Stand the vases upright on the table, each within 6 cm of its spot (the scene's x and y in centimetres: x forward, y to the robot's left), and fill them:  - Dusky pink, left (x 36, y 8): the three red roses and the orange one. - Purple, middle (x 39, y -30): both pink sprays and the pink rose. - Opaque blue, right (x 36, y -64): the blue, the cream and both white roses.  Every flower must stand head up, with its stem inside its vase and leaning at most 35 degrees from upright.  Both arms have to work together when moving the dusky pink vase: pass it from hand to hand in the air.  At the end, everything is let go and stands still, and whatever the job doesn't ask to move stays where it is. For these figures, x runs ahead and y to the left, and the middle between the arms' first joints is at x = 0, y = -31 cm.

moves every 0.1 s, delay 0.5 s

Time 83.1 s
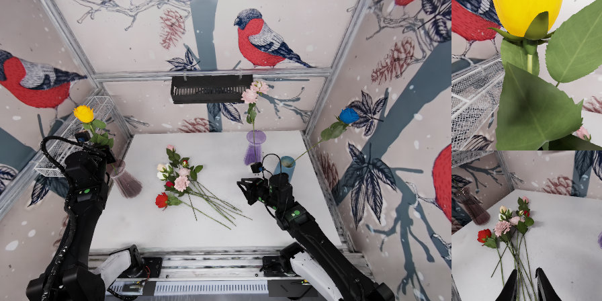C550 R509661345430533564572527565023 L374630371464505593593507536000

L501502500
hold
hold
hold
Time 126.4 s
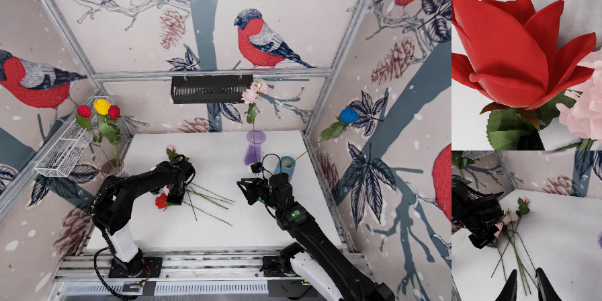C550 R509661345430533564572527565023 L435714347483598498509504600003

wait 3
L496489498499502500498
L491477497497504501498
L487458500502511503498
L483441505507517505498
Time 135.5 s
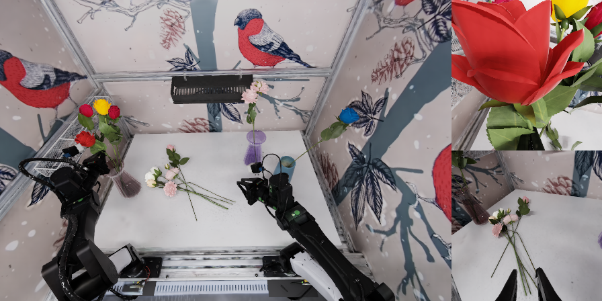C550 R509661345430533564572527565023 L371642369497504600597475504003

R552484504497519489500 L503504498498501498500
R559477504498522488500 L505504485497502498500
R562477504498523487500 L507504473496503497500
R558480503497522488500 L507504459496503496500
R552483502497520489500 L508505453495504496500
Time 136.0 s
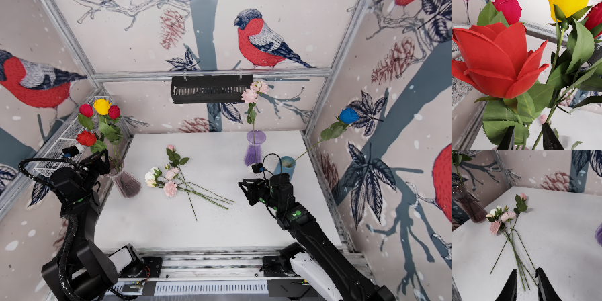C550 R512662345434536565575527561023 L371642369497504600597475504030

R540487500497515492500 L506511456493501492500
R532489500498512494500 L505517461490499489500
R519493499498507496500 L511529481483496482500
R510497500499504497500 L516540497477494476500
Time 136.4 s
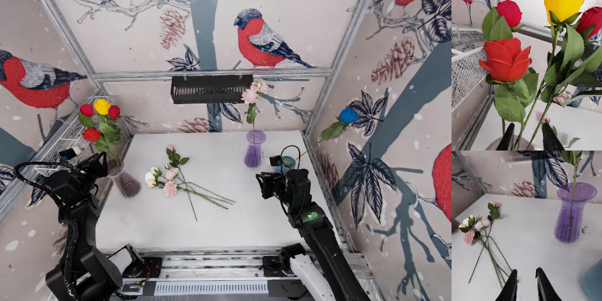C550 R530652348454539580589519542023 L371641364497503600597476503030

R504500500 L528549512470493473500
R504500500 L532550517465490475500
R503500500 L533553516461487478495
R503500500 L529556513458484481495
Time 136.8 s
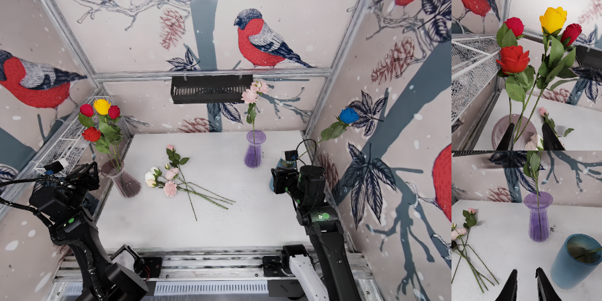C550 R542645349471541586596513526023 L371638349494504600597475507030

R502500499 L525558509457480485495
R502500500 L523555506457478488500
R502499500 L522552505458476491500
R501498500 L522546505460474494500
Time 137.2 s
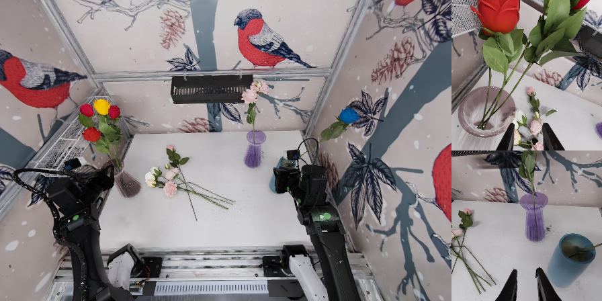C550 R544645349473542587596512525023 L385647353500528596590458512030

L523545506461472495495
L525544505461471496495
L525545507463471497500
L526545509465472498500
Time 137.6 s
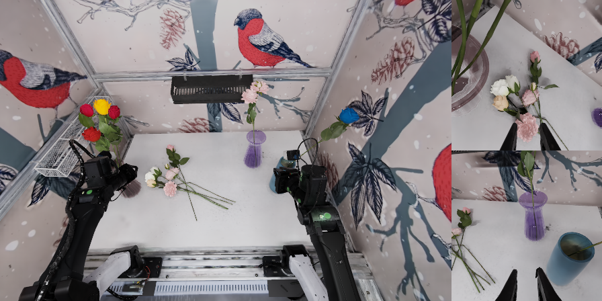C550 R544645349474543587596511524023 L400663361502564577582454536025

L518551508472477500500
L510555507478482501500
L498549496483488503500
L493540492488493504500
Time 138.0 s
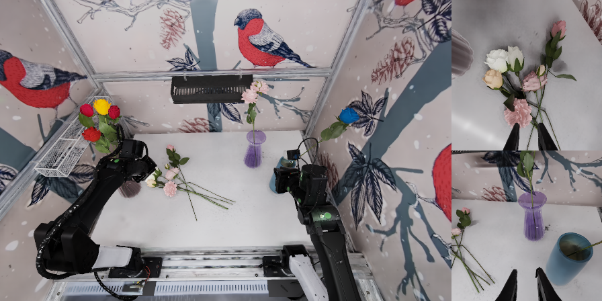C550 R544645349474543587597511524023 L412676368497587548570467564021

L494522492492496504500
L495514490494497504500
L495512488493498504500
L494512487492498504500
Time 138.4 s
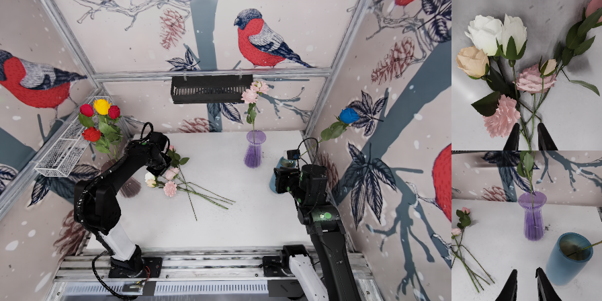C550 R544645349474543587597511524023 L420691376494597525556482581021

L494513486492498504500
L494513485491498504500
L494512485492498504500
L494509487493498504500
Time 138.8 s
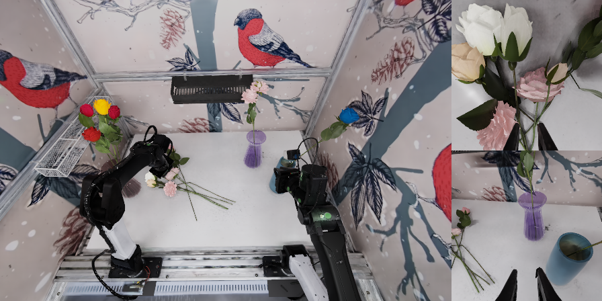C550 R544645349474543587597511524023 L420696377494597523554484583021

L496504491495499503500
L497501496
hold
L500498501
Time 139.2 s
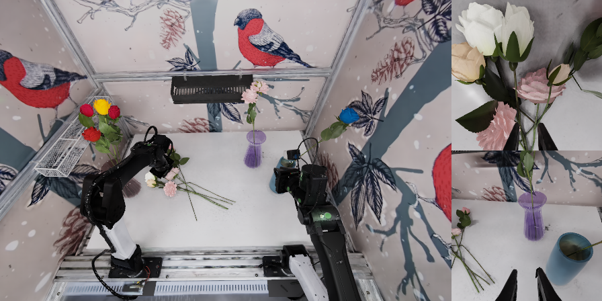C550 R544645349474543587597511524023 L420697376493597521553486583021

L501497503
L501497503
L501497503
L501497503
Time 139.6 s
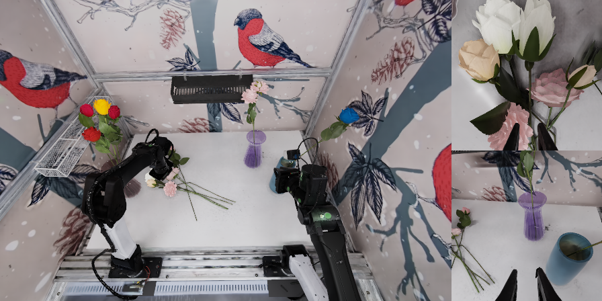C550 R544645349474543587597511524023 L418699373490598515552492585021

L501497503
L501498502
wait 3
L500507506505500498500
L499515511509501495500
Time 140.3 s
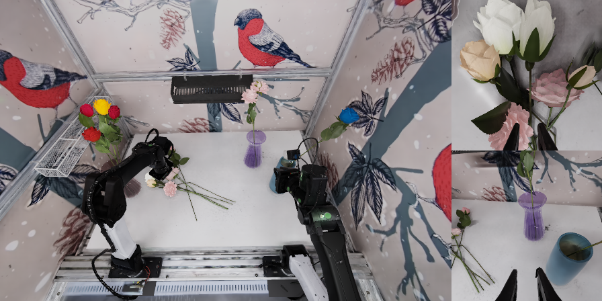C550 R544645349474543587597511524023 L418699373490598515552492585021

L498522509508501496500
L498523506506501496500
L500516509505501497500
L501517509504502497500
L501519505501502497500
L500524500498501498500
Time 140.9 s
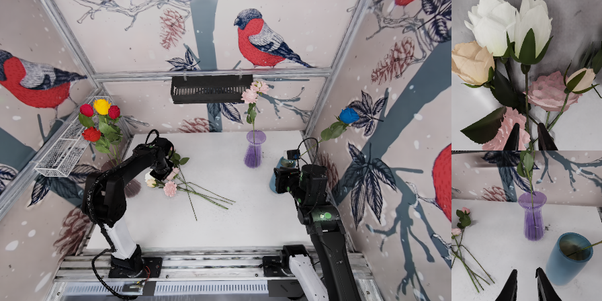C550 R544645349474543587597511524023 L418702374490598518552490585021

L500520497498501498500
L501514497
L501508497
L501507496
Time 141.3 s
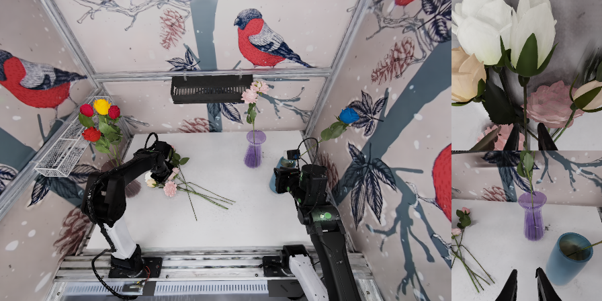C550 R544645349474543587597511524023 L417707377491597522552485584021

L501508496
L501507496
L501506495
L501505495
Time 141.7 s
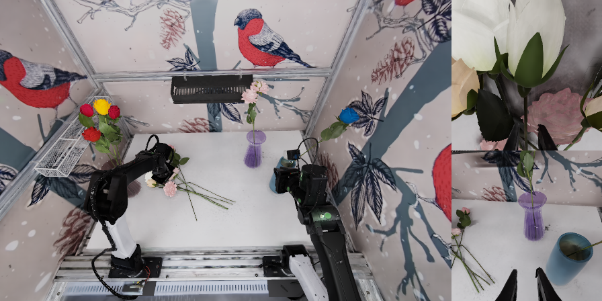C550 R544645349474543587597511524023 L417710377491597522551486585021

L501504495
L501504495
L501504495
L501504495498501500480
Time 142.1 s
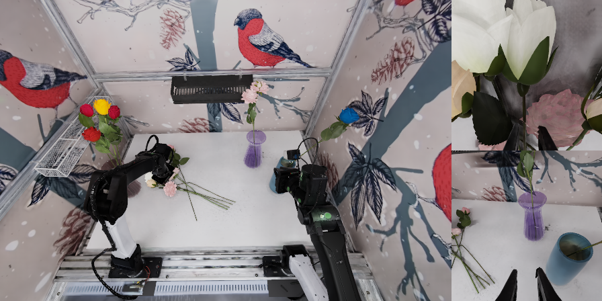C550 R544645349474543587597511524023 L417711377492597523551485584021

L501504495498501500480
L500505494497500500493
L500501498
hold
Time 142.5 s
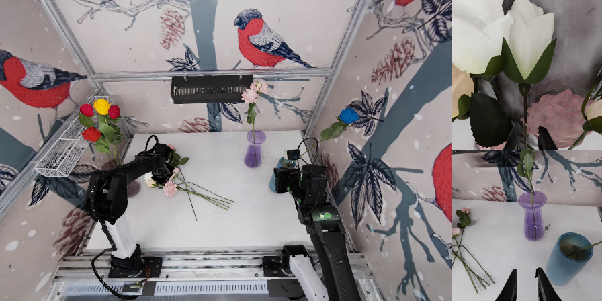C550 R544645349474543587597511524023 L417711377493597523552484584021

L500498500
L500498501
L500498502
L500498502
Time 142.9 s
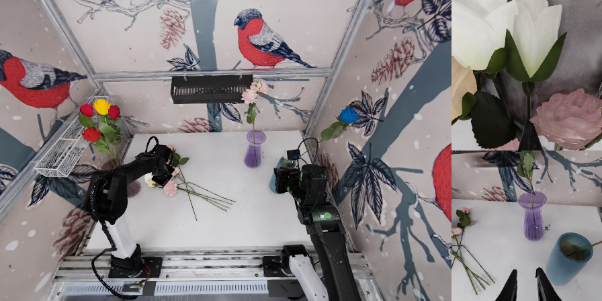C550 R544645349474543587597511524023 L417713376493597521552485584000

L500498502
L500498503
L501498503
L501498503
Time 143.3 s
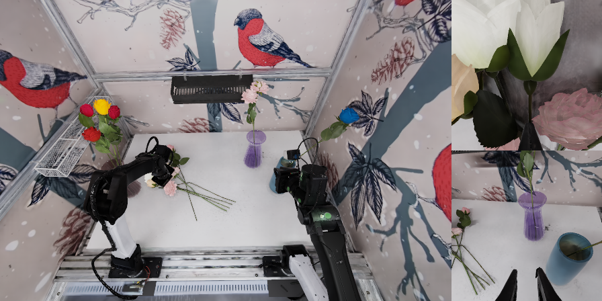C550 R544645349474543587597511524023 L417713376493598520552486584000

L501498503
L500498503
L500498503
L500498502
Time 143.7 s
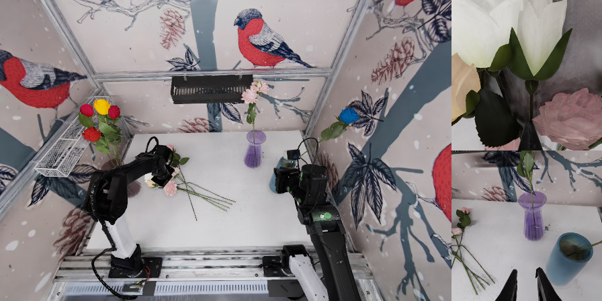C550 R544645349474543587597511524023 L417713375493598520552487584000

L500499502
hold
hold
L492495503500501502500
L484492505500501505500
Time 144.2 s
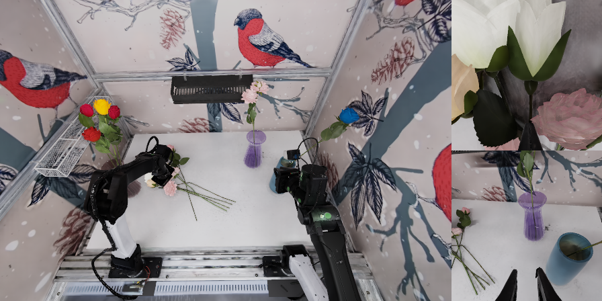C550 R544645349474543587597511524023 L417713376493598520552486584000

L477488507500501506500
L472488507500501507500
L471487506499501508500
L471487506499502508500
L472485507499503509500
L471484507499503509500
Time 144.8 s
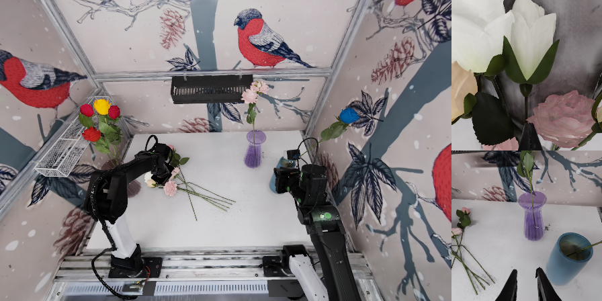C550 R544645349474543587597511524024 L416711377493597521552485584000

L470482508499503510500
L470481508499503510500
L469479509499503511500
L469477510499503512500
